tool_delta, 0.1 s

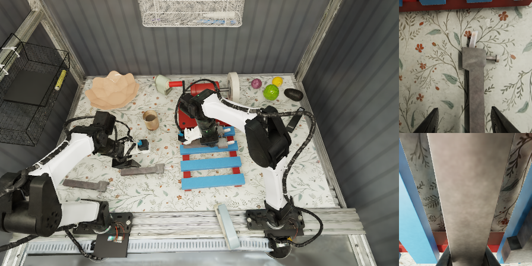R 42 776 460, 19 98 1, -8 0 100, 24. L -240 769 385, 50 86 12, 8 9 -99, 54. Camera 863, -1 84 54, 100 1 0

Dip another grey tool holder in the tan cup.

R500500500500500500476 L495515506492499495501
